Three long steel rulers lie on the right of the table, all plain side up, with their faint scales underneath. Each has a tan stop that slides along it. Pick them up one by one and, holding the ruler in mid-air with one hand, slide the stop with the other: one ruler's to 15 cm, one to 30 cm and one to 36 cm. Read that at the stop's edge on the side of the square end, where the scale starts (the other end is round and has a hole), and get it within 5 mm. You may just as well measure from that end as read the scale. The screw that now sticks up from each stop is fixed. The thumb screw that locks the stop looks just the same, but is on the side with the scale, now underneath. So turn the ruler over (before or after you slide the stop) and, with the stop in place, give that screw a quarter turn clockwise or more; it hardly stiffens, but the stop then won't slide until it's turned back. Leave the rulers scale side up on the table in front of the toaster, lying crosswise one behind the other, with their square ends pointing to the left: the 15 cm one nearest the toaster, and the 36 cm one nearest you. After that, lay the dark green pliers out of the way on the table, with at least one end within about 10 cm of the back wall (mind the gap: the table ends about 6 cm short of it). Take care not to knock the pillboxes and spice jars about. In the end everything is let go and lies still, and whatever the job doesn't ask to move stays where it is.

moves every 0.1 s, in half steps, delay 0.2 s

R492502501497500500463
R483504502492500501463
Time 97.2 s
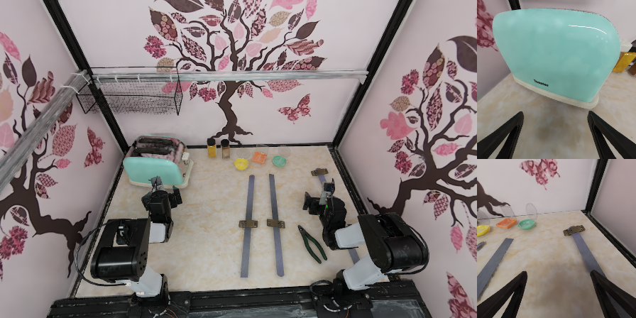C548 R589705381506534594600502492091 L422701383475531592596501526090

R462510504482500501482
R442510511475500503500
R427508513466502504500
R427516507459506504500
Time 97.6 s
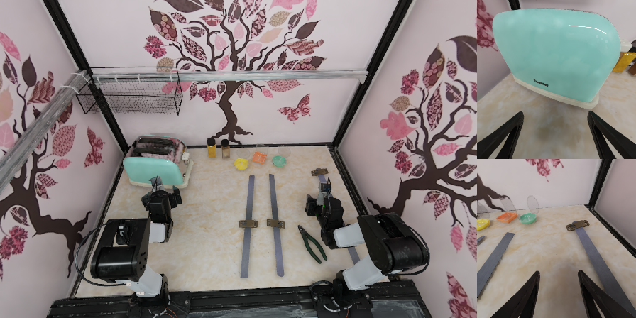C548 R585707381504540592600501495054 L422701383475531592596501526090

R447522497462508501500
R450528487457510500500
R448532483453512499500
R453526486460510500500
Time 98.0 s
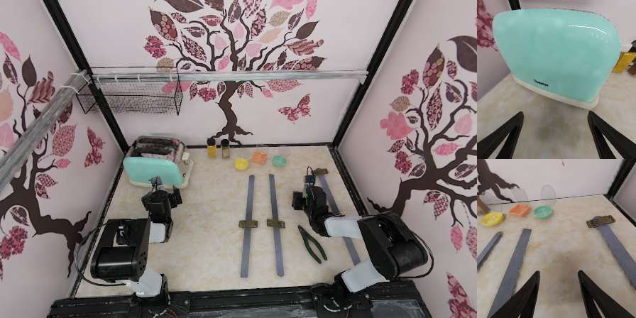C548 R571707384500553585600503498054 L422701383475531592596501526090

R448526483458510498500
R447530474452510496500
R454524478458508496500
R448516476457508497500
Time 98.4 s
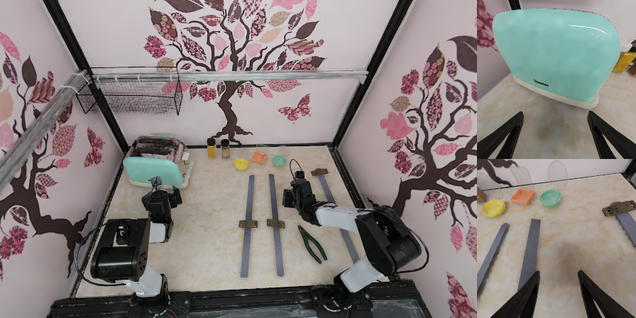C548 R560709384500568573600504496054 L422701383475531592596501526090

R447518467452508496500
R450518470458508496500
R442516463455506496500
R441518455450506497500
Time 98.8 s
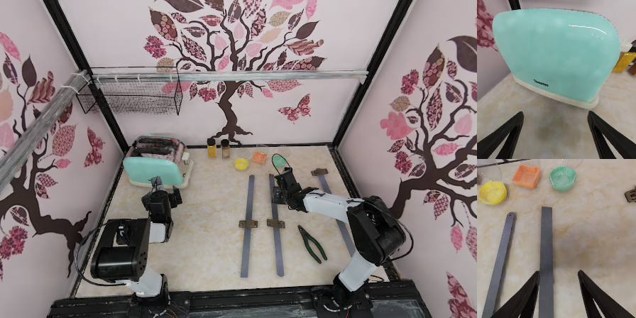C548 R550709383501580560600503494054 L422701383475531592596501526090

R452514461457506497500
R447514454454504498500
R444516445448504496500
R452514454456504494500
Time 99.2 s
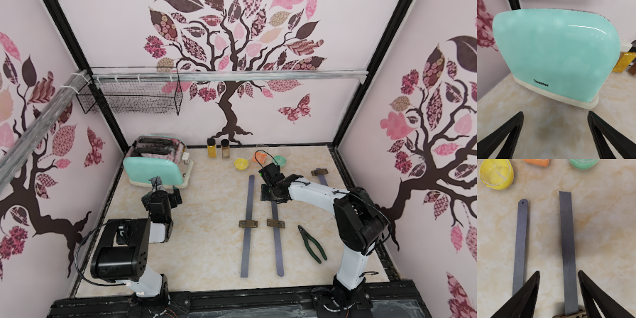C548 R538709381500590543600503493054 L422701383475531592596501526090

R452516448456504494500
R464518442455504493500
R460516450456504494500
R474514455466504494500
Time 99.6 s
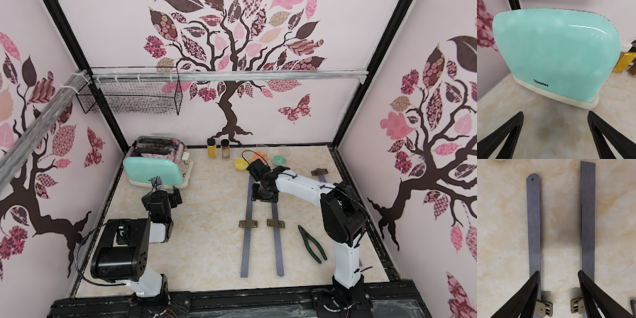C548 R529710378500596528600502492054 L422701383475531592596501526090

R482512454470504493500
R486510456473504492500
R481508465475502493500
R483510467476502495500
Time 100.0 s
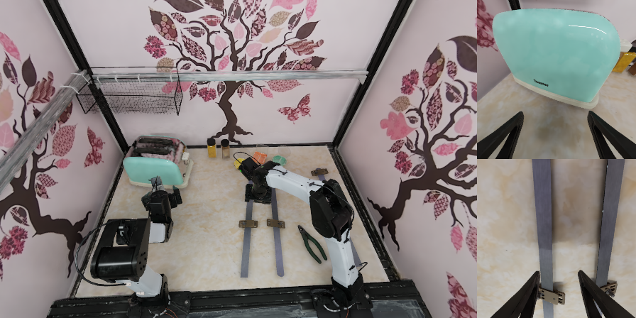C548 R522711375500599514600501491054 L422701383475531592596501526090

R490510467478502493500
R493508470480502493500
R492506471482500494500
R492506471482500494500
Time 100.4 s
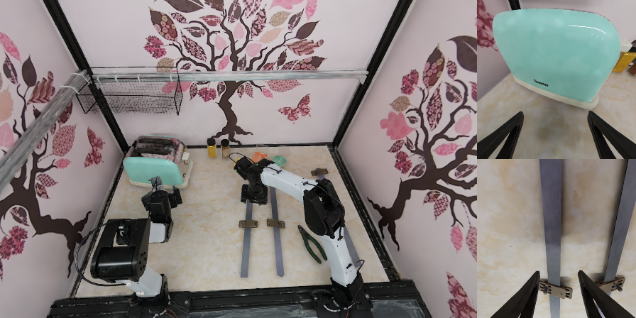C548 R519712374500600508600501490054 L422701383475531592596501526090

R492508471482500494500
R497508475485502493500
R501508476488502493500
R504506478490500493500
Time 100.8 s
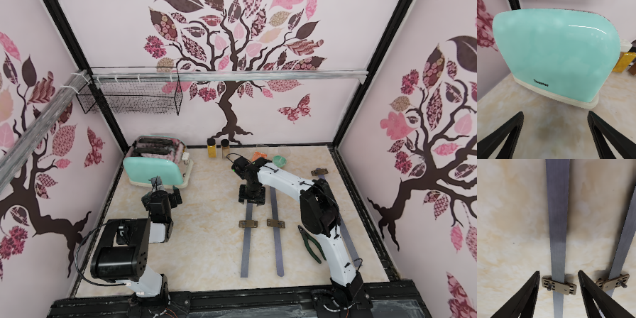C548 R517712373500600503600501490054 L422701383475531592596501526090

R505504481490500493500
R503504482492500494500
R503504482492500494500
R505506484494500495500
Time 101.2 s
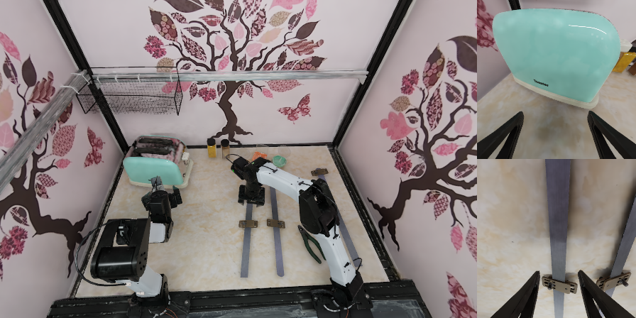C548 R516713372500600501599500490054 L422701383475531592596501526090

R504504488495500496500
R504502495
hold
hold
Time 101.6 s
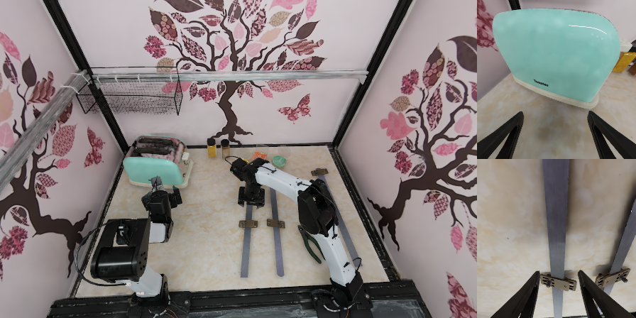C548 R517713370502600499599498490054 L422701383475531592596501526090

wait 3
R499504502
R499510502
R497516500
R497522500
R498524499
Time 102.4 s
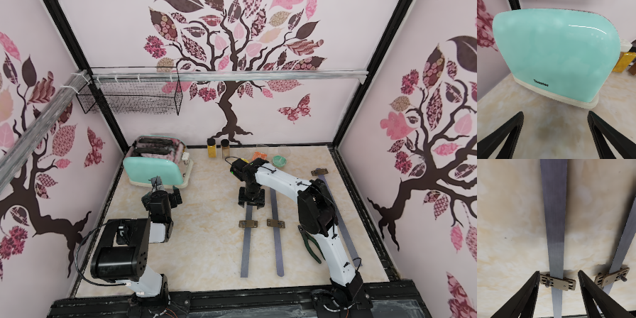C548 R517713370502600498599497490054 L422701383475531592596501526090

R500528497
R498530496
R498528496
R498528496
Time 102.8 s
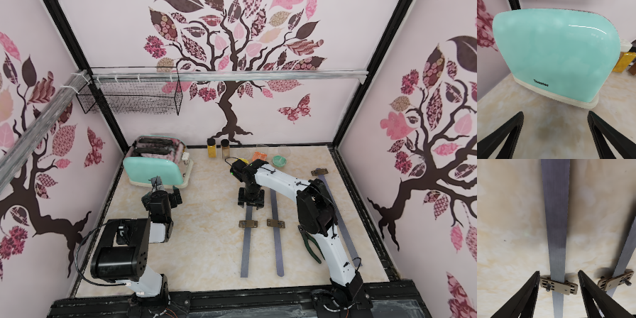C548 R517716370502600499599498490054 L422701383475531592596501526090

R500528497
R500526497
R501526496
R501528496
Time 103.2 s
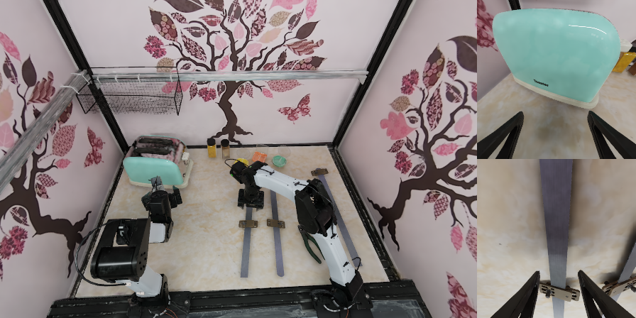C548 R516718370502600498599498489054 L422701383475531592596501526090

R501526496
R500526497
R500526497
R501528496
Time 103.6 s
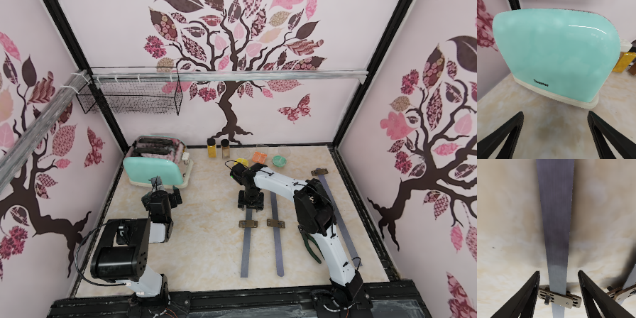C548 R517720370502600498599498489054 L422701383475531592596501526090

R501528496
R501528496
R500528497
R500500500
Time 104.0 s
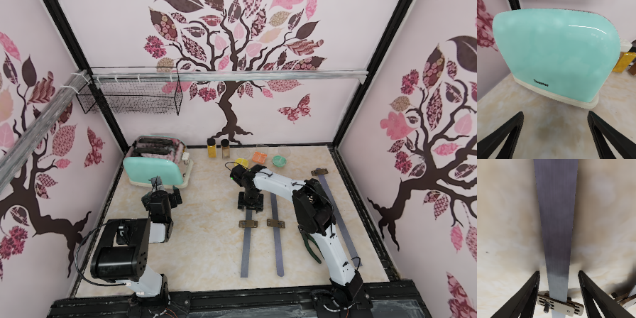C548 R517723370502600498599498489054 L422701383475531592596501526090

R500500500
hold
hold
hold
hold
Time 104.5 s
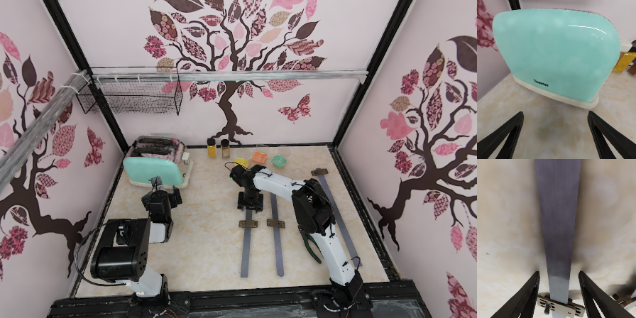C548 R516723370502600499599498489054 L422701383475531592596501526090

R500504500500500500460
R500506500500500500460
R501508498500500500466
R501508498500500500474
